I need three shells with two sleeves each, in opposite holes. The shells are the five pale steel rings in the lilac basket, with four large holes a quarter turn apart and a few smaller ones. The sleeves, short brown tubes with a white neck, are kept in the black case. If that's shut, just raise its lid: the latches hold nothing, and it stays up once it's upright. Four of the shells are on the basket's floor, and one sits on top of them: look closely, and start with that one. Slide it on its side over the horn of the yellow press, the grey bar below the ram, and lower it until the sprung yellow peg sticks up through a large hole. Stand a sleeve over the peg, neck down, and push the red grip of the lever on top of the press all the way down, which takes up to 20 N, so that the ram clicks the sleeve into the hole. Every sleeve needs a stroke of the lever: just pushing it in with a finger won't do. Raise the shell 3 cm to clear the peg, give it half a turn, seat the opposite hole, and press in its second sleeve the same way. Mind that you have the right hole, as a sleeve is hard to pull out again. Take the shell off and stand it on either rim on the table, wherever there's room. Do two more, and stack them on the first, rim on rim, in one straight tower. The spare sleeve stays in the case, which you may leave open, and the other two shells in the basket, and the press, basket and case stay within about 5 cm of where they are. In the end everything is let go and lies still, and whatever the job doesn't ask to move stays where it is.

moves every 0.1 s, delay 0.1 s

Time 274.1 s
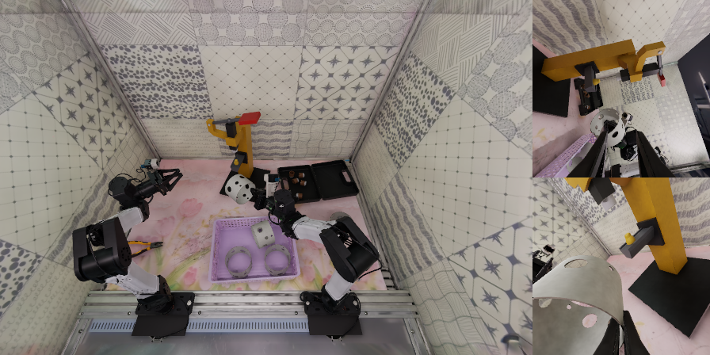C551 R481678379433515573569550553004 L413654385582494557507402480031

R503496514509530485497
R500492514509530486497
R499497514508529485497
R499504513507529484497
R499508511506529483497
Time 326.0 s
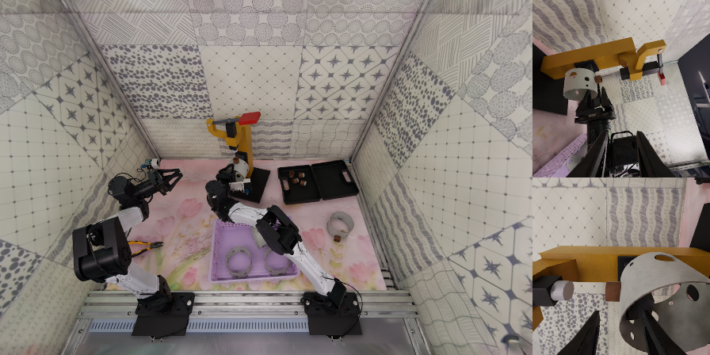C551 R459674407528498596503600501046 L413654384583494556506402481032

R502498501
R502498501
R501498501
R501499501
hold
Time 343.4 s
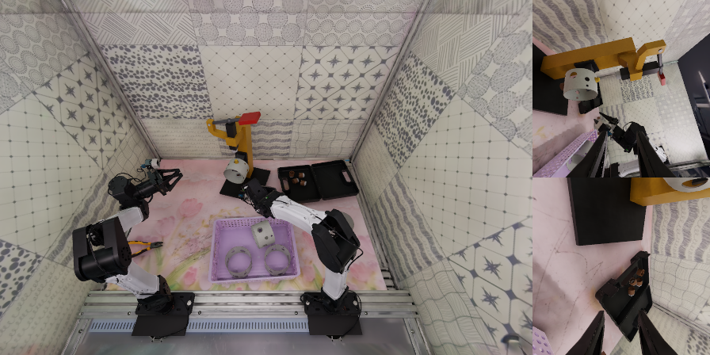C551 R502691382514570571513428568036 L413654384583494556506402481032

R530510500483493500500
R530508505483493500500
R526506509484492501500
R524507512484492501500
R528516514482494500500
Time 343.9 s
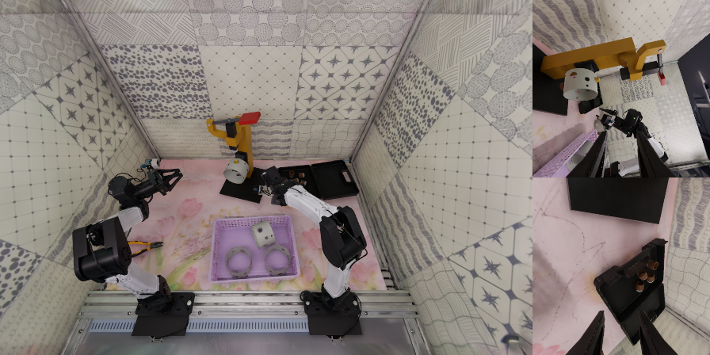C551 R516693387511581557514442580036 L413654384583494556506402481032

R528522512479494499500
R528523512478493499500
R530521511477494500500
R531520509476494500500
R529520506475494501500
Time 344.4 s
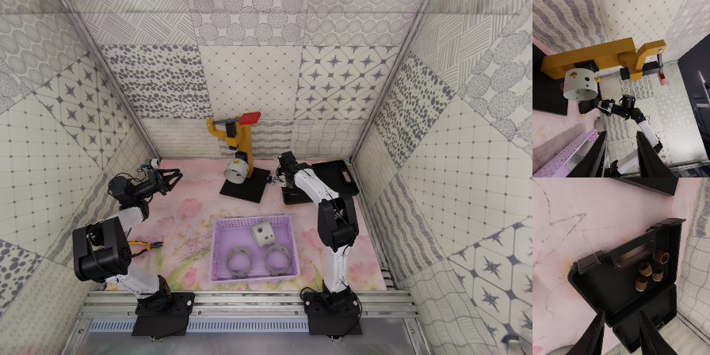C551 R530698399511591540515458590036 L413654384583494556506402481032

R524521509481496501500
R518521510487497502500
R513519510491498502500
R509515511494498502500
R505510507496498502500
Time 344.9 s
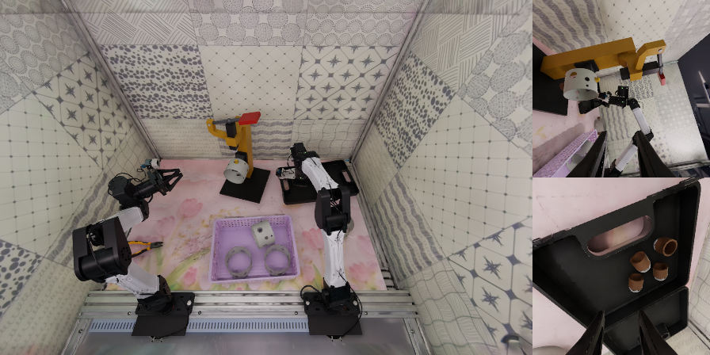C551 R541704410510595529519470593036 L413654384583494556506402481032

R504510505496497501500
R503509503495496501500
R503510505495496501500
R503511502494496501500
R503511499494497501500
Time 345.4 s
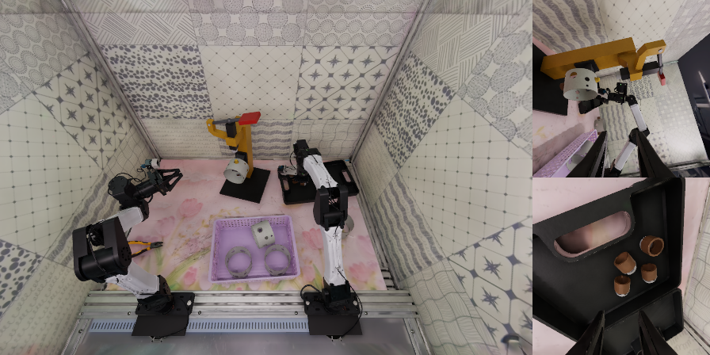C551 R543704416510595530520469593036 L413654384583494556506402481032

R502510498494496501500
R502510498495496501500
R502510499495496500500
R501510497495496500500
R500509495495496500500
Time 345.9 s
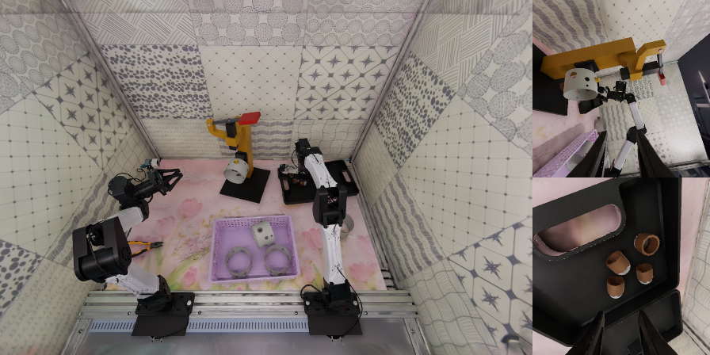C551 R545705419509595529520469593036 L413654384583494556506402481032

R499509492494497500500
R499508492495497501500
R499507493495497501500
R499508492495497501500
R499508493495497500500
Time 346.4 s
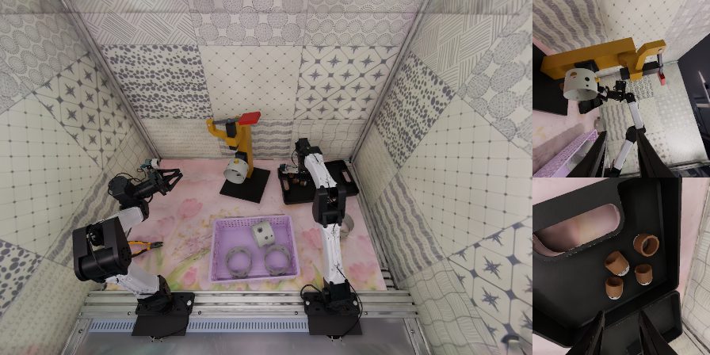C551 R545706419509595528519470594036 L413654384583494556506402481032

R499506495497498500500
R499504497
hold
hold
hold
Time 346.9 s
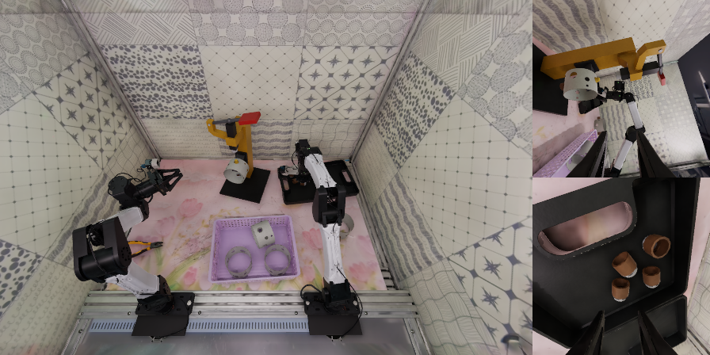C551 R545708417508596525517474595036 L413654384583494556506402481032

hold
R500503504501502500500
R500505509503504501500
R501513510503504501500
R501519511502504500500
R501518509502503500500
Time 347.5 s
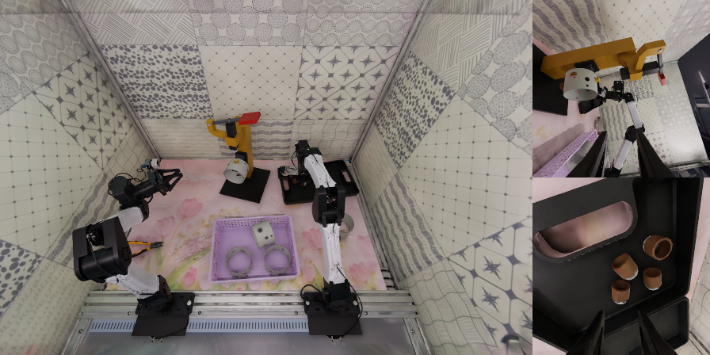C551 R544709418508596525518473595036 L413654384583494556506402481032

R502519509501503500500
R503516509502503500500
R503512509502503500500
R503511508502503500500
R503511506
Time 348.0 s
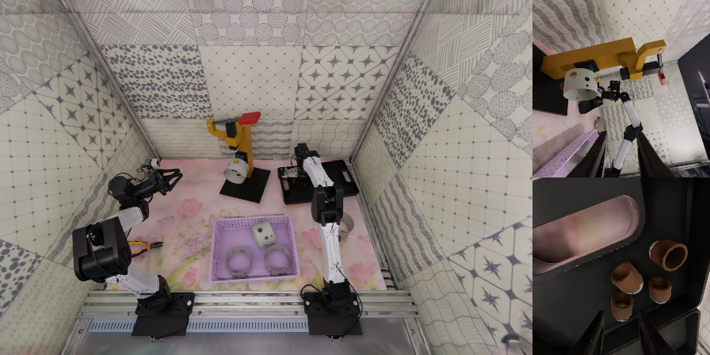C551 R545716419508597525518474595036 L413654384583494556506402481032

R502511506
R502513505
R503513505501502500500
R503513505
R503509505
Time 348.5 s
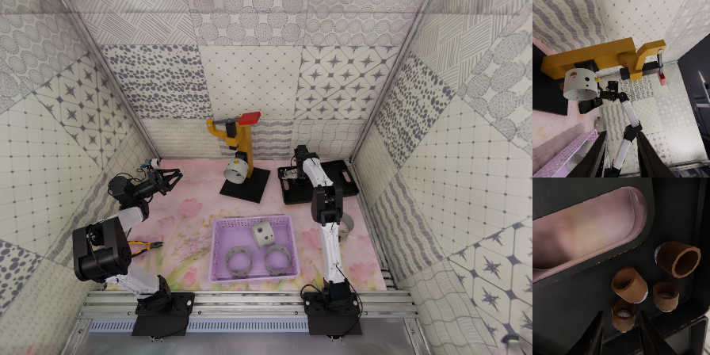C551 R545719419508597524518474595036 L413654384583494556506402481032

R502507505
R501505504
R501505504
R501504503
R501505503
R501504503
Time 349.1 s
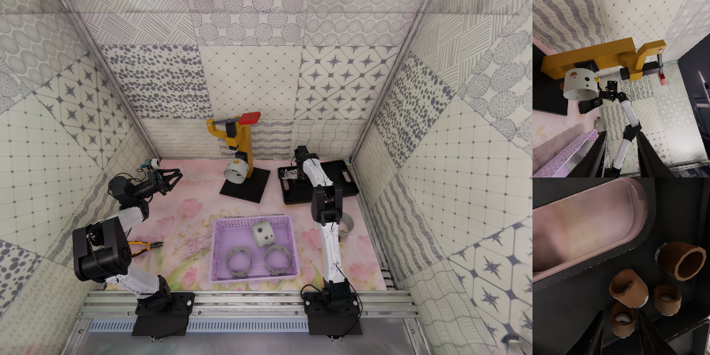C551 R545720420508596525519474595036 L413654384583494556506402481032

R501503502
R501502501
hold
R501498501
R501498500
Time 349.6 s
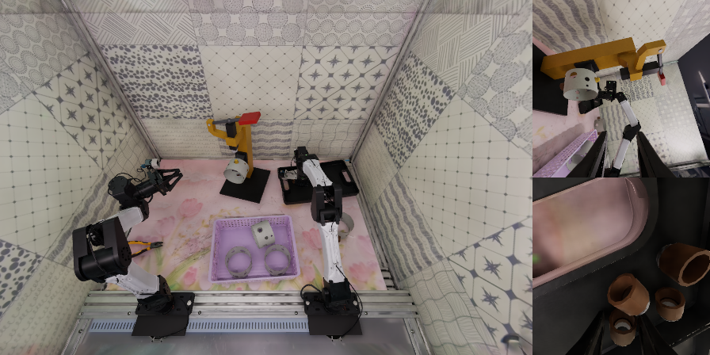C551 R545721420508596525520474594036 L413654384583494556506402481032

R501498500
R501498500
R501498500
R501498500
R500498500
R500498500
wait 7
R500498500499500500465
R500498500499500500465
R500498500500500500474
R500502500499500500474
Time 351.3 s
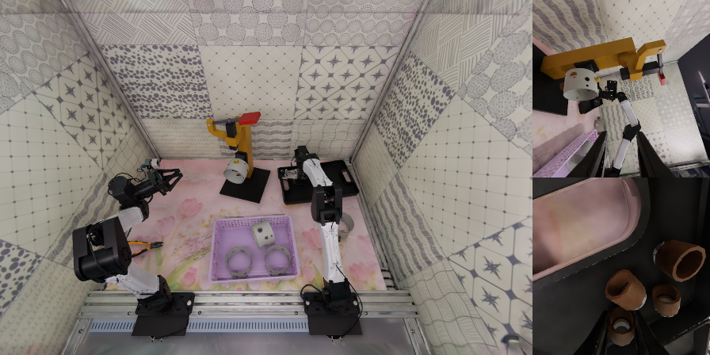C551 R546720421509596525520473594027 L413654384583494556506402481032

R500504499499500500474
R500504499
R500503500
R500503500
R500503500
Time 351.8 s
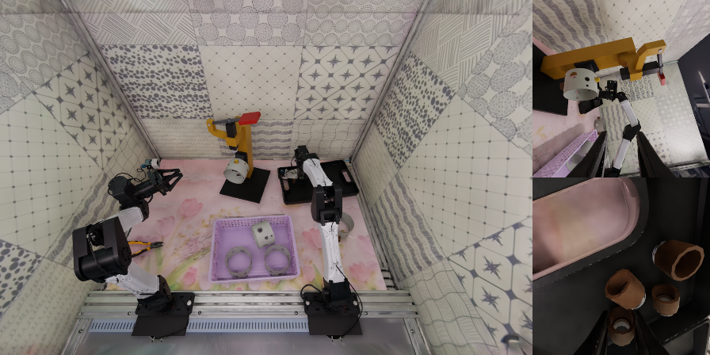C551 R546720421509596525520474594027 L413654384583494556506402481032

R500502500
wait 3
R499493499
R498485497502500500490
R488468495506501506490
R479450494510502511490
R465435492514504518490
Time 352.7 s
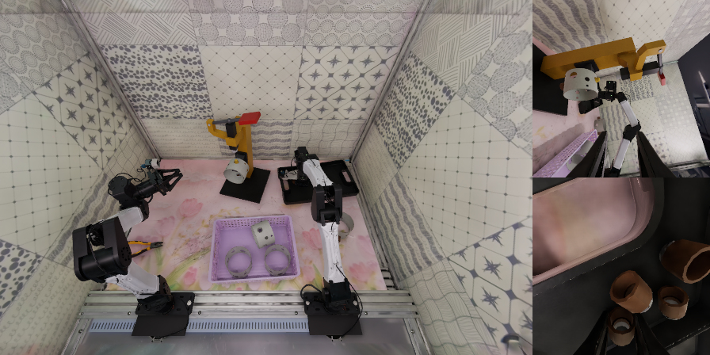C551 R545720418507597523522476595027 L413654384583494556506402481032

R455425496519505524490
R460437501517503520490
R453444498516503521490
R449450495515503523490
R445451486514503526490
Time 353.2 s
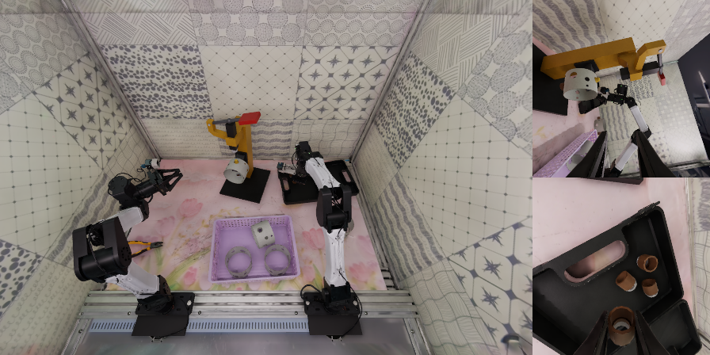C551 R536705415491593536533469589027 L413654384583494556506402481032

R441440487516504529490
R454442497516503523490
R454440499517503524490
R452443497517504525490
R446444490517504528490
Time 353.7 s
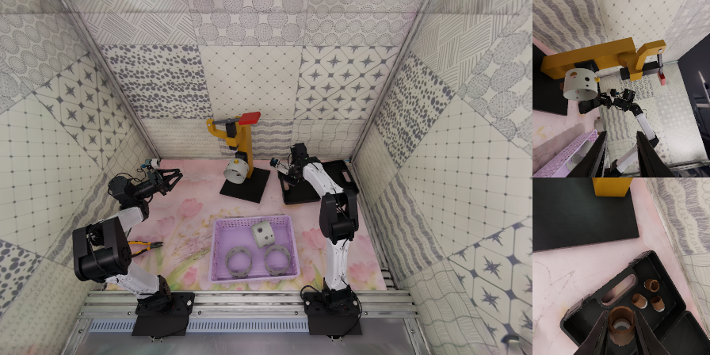C551 R520694409471583547547470583027 L413654384583494556506402481032

R439438490519504530490
R453442498517502524490
R454439501518503525490
R454440501518504527490
R450442496518504528490
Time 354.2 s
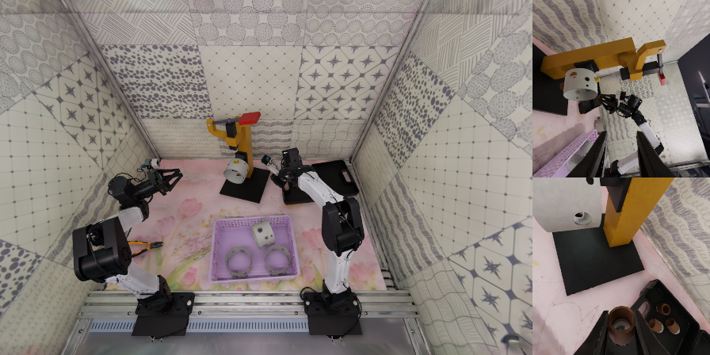C551 R505686405456570557557473578027 L413654384583494556506402481032

R445439495519503529490
R453439498518503525490
R458438500519504526490
R460438500519505526490
R465442499517504524490
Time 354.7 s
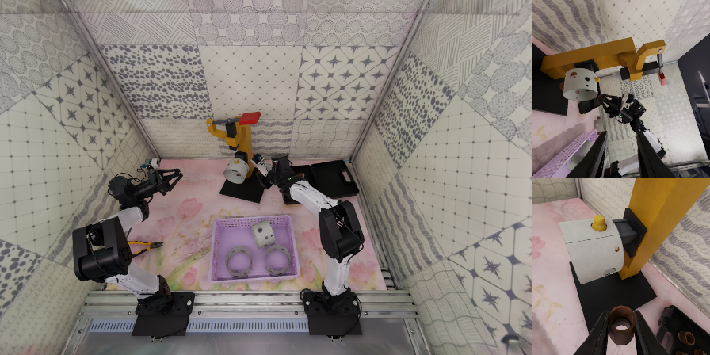C551 R488679403444551565566480572027 L413654384583494556506402481032

R461441498518504525490
R459442499518505526490
R466449498516504523490
R463455498515504524490
R462463499514505525490
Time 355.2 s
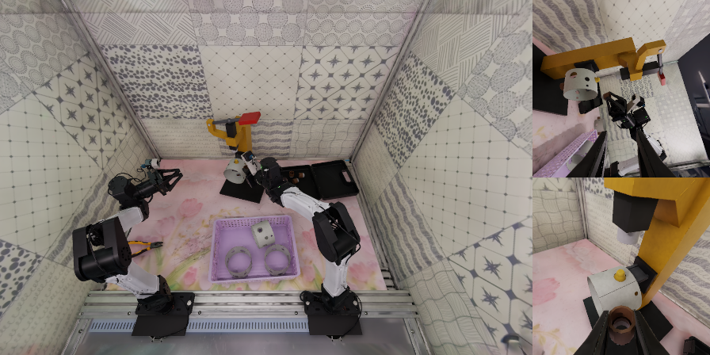C551 R473668402437528573572486568027 L413654384583494556506402481032

R467470500512505521490
R464473497511503521490
R467468498511502520490
R471464499511502520490
R475464504510501516490
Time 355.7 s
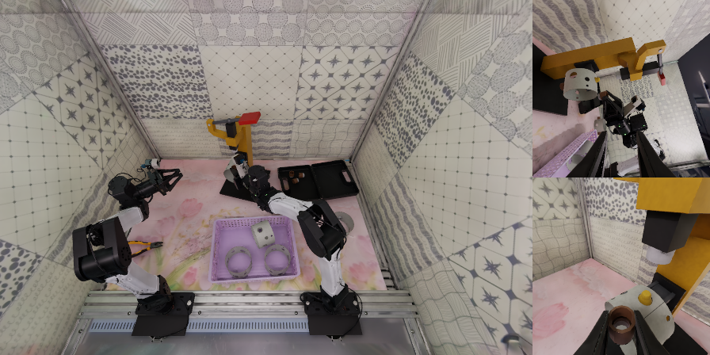C551 R459669402436513576576496565027 L413654384583494556506402481032

R481464508509501513490
R485467510509501510490
R487472508507500508490
R488476506506499507490
R489477505506499507490
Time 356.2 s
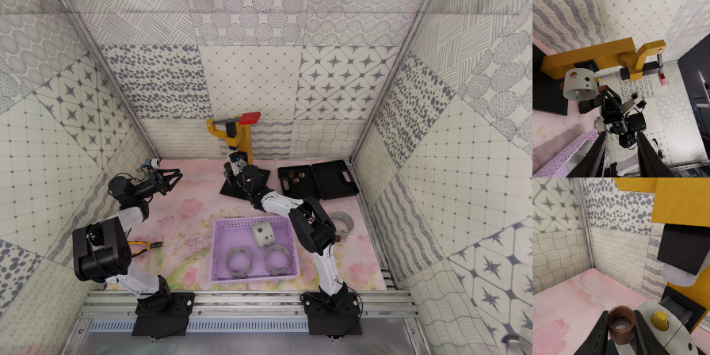C551 R454667406436507576577498564027 L413654384583494556506402481032

R489478504505499506490
R490480504505499505490
R490480504505499505490
R492481501504499505490
R494482499504499504490
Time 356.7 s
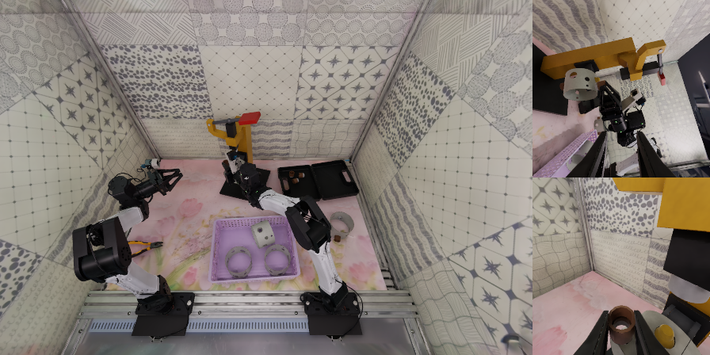C551 R451666408436505577577498564027 L413654384583494556506402481032

R495482498504499504490
R495481498504499504490
R495481498504499504490
R495481498504499505490
R495483497504499504490
R496487497503499503490
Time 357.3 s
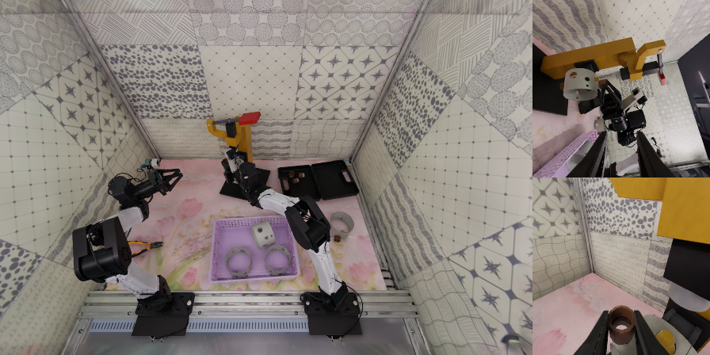C551 R451665409436504577577498564027 L413654384583494556506402481032

R497490497502499503490
R497491497502499502490
R498493498
R499495499
R500497499
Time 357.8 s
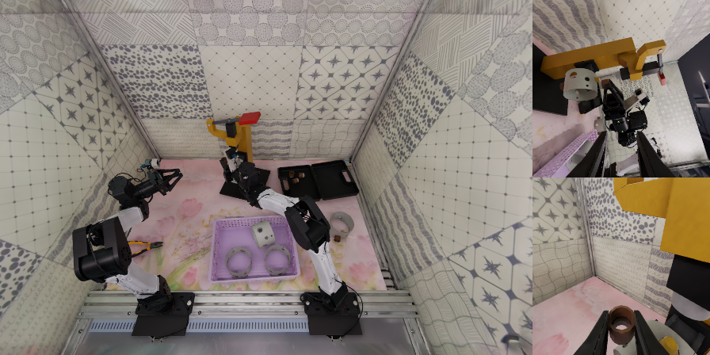C551 R450663408435501576576499565027 L413654384583494556506402481032

hold
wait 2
R503500504500501500490
R506500508
R512500516501504501490
R516502521501505501490
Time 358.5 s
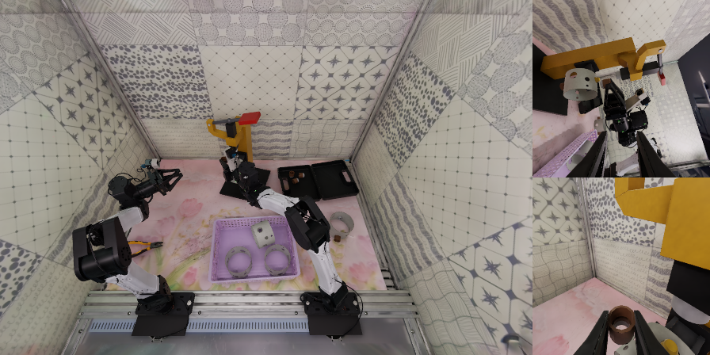C551 R450661408435500576576499565027 L413654384583494556506402481032

R518506523500505500490
R522511522498506499490
R521512517498505498490
R518512512497504498490
R516512509497504498490
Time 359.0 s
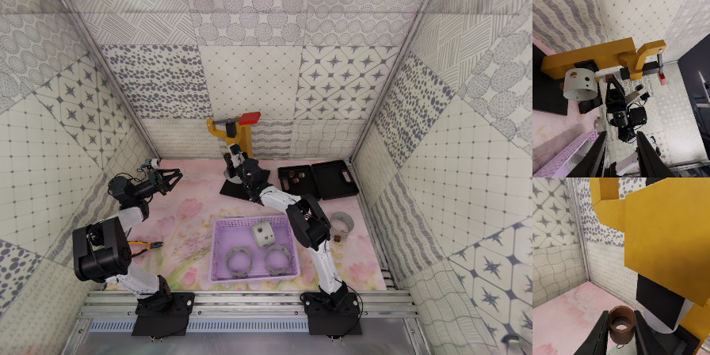C551 R454660413438497578578499562027 L413654384583494556506402481032

R518513509497504498490
R521513510497505498490
R523513510496505498490
R520511508497504498490
R516508505497503498490
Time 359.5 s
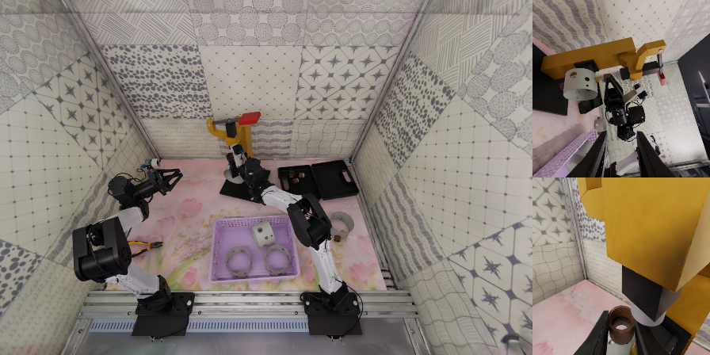C551 R457662415439499579579499561027 L413654384583494556506402481032

R513506503498503499490
R512505502498503499490
R511505502498503499490
R511503502498503499490
R511502502499503499490
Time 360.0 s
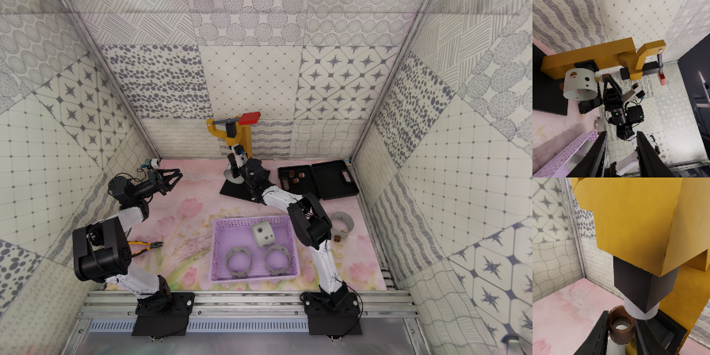C551 R458664415439500579579499561027 L413654384583494556506402481032

R510500502
R509496502
R506493501
R503496501
hold
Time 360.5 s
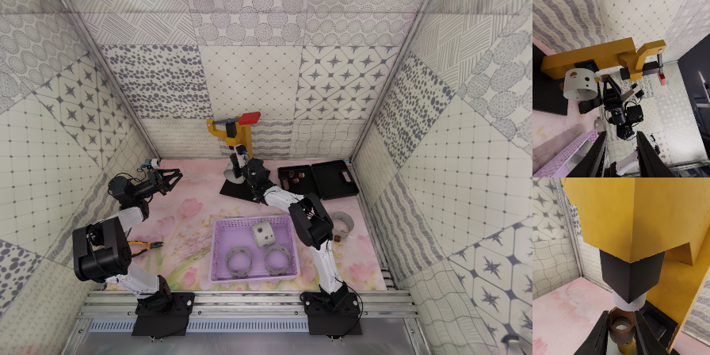C551 R460664416441501581581499559027 L413654384583494556506402481032

hold
R499501499
R498501499
R498502499
R498501499
R499501499
R499501499
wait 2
R501500501
R503500502
R502500502
R502500502
R503499502
R503499502
R503500502
R503499502
R502499502
hold
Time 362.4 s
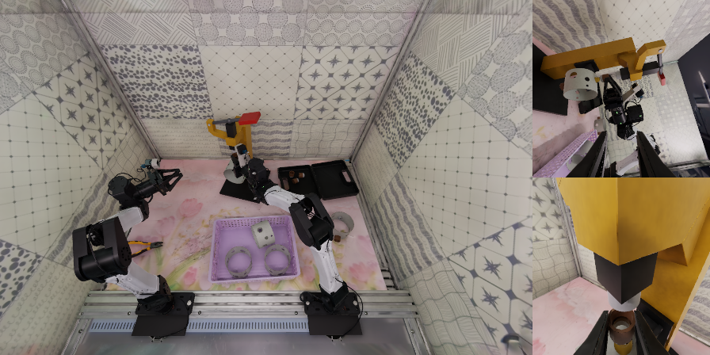C551 R461664416442501581581499558027 L413654384583494556506402481032

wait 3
R499501500
R500503500
R500505500499500499490
R500509501
R500512501498501499490
R500514501
R500514501
R500513501
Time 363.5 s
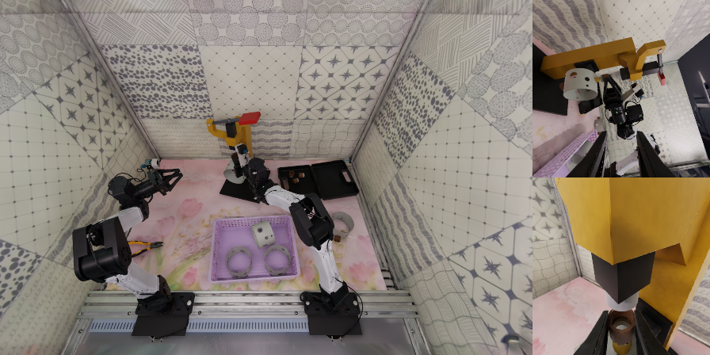C551 R461664417442502581581499558027 L413654384583494556506402481032

R500512501
R500512501
R500512501
R500512501
R499511501
R499509501
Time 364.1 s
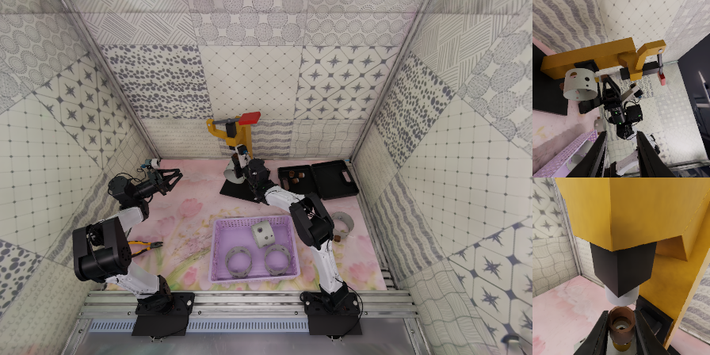C551 R461665416442503581581499558027 L413654384583494556506402481032

R499507501
R499507501
R499506501
R499506501
R499505501
R499503501
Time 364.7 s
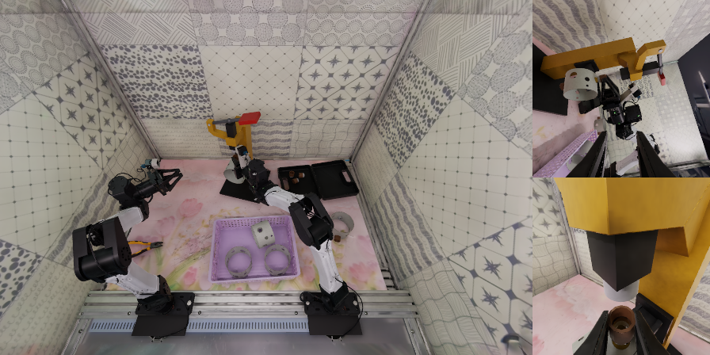C551 R461667417442503581581499558027 L413654384583494556506402481032

hold
hold
hold
R500499500499500500522
R500499500500500500522
R500499500500500500520
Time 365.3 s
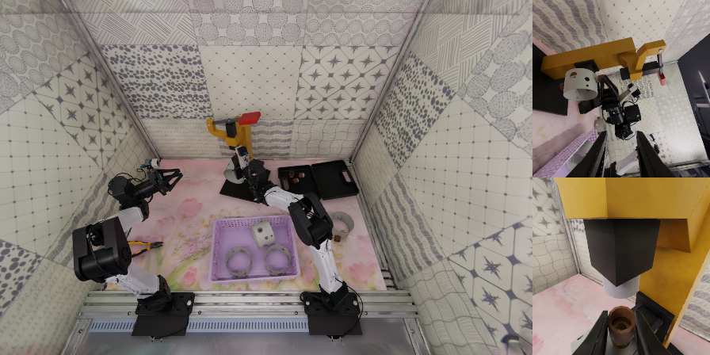C551 R461667417442503581581499558047 L413654384583494556506402481032

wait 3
R504498494499500499500
R508497488498500499500
R514496474496502497500
R520487463495504497500
R519484466496504497500
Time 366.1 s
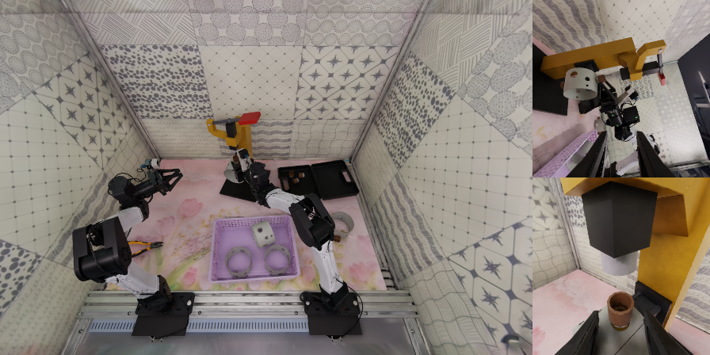C551 R464671413443508582582499557048 L413654384583494556506402481032

R502468457499497499500
R488459449500491501500
R488449444501483503460
R492439443502477505460
R513433456503474507472
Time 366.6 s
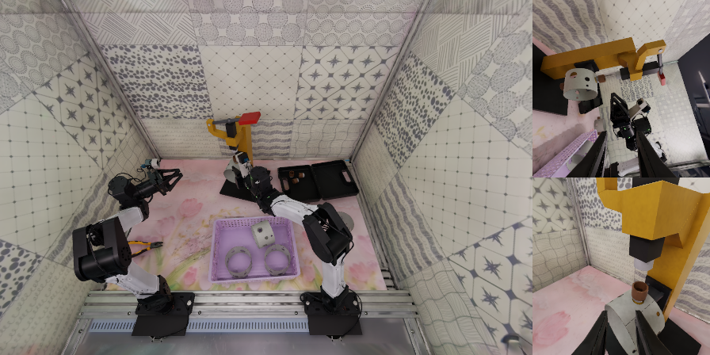C551 R464660397438509578578499562018 L413654384583494556506402481032

R528434465503472508494
R541438474503471509500
R543441475502470509500
R538442477501472508500
R535437479501475507500
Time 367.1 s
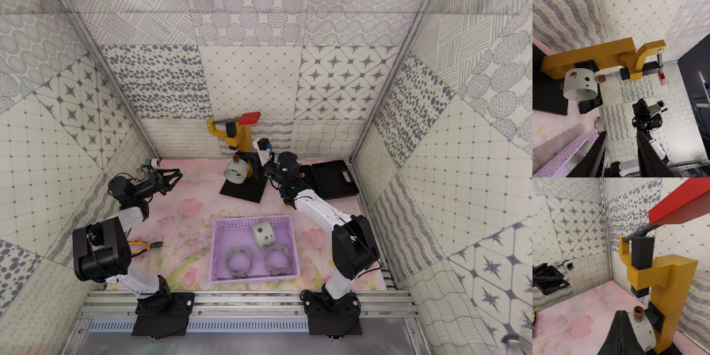C551 R480635391418495557556504582000 L413654384583494556506402481032

R533429489501480507500
R532428497500485507500
R526430508498487506500
R520443519495489504500
R511463532493493502500
